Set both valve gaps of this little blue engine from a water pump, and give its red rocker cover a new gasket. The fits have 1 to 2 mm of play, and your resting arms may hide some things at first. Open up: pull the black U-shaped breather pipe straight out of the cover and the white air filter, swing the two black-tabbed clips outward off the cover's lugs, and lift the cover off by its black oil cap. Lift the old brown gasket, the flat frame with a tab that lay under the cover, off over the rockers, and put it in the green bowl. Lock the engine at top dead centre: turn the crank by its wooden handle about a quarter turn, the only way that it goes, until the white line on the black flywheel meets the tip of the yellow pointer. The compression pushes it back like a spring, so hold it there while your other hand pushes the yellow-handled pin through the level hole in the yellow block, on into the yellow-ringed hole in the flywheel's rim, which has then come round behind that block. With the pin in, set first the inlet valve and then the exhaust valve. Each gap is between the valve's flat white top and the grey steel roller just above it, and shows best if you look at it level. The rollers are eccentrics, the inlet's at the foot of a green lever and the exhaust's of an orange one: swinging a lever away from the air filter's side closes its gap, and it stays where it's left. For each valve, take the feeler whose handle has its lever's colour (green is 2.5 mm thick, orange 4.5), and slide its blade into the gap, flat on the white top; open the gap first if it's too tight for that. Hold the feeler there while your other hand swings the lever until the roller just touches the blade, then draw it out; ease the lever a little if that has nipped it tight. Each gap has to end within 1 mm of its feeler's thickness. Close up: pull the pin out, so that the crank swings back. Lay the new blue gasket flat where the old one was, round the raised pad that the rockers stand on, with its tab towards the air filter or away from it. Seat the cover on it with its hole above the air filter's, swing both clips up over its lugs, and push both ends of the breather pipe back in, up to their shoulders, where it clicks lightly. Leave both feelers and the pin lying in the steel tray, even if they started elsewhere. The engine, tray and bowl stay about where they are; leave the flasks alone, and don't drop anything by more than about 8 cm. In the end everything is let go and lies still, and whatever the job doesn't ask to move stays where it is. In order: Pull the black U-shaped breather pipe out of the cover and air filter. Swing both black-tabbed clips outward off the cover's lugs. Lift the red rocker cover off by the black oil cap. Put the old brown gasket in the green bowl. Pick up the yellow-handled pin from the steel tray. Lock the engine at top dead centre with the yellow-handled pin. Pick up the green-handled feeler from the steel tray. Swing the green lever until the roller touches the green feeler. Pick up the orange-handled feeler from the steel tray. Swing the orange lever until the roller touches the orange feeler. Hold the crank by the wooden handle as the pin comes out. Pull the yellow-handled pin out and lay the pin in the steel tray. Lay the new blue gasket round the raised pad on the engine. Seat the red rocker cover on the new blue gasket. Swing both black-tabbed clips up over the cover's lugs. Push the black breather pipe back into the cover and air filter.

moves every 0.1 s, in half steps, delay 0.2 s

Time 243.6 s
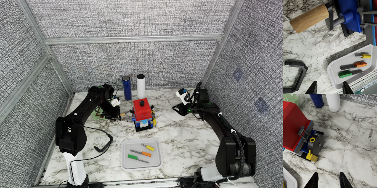C547 R555673382444564553577515562029 L461687364531595491593468480034

R535486480520486493500 L455542445492530530500
R523490483512494497500 L453544447494532530500
R517490485506498502500 L449554439494536536500
R511492487 L449548441498536534500
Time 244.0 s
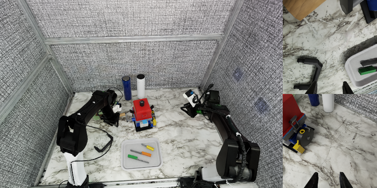C547 R563671382446562557573500569029 L456696359514598486592482465034

R507492486502500506500 L457524454501528526500
R503492486502500506500 L460512458501522520500
R503492486502500508500 L464506460499518518500
R503492486500500508500 L467508452495516516500
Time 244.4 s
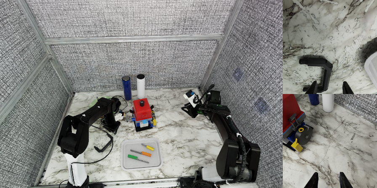C547 R565671382447562558573498569029 L453705355499599486586494450034

R501492490500500506500 L469508450493514514500
R498494494 L471504452493510512500
R498498496 L472496456493508510500
L476492457490504507500
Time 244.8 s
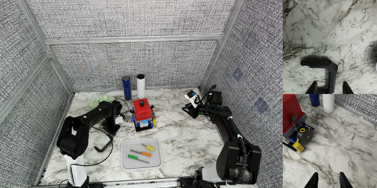C547 R565670380445560558572499569029 L451708352492599488582500443034

L477490453486502507500
L477492447484502507500
L475492443482502507500
L475492445482500507500
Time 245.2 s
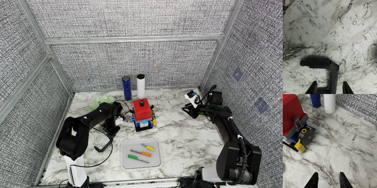C547 R565670380445560558572500569029 L451709352490599489581501442034

L475490449484500505500
L475488451484500505500
L475488451484500505500
L477486453486498505500
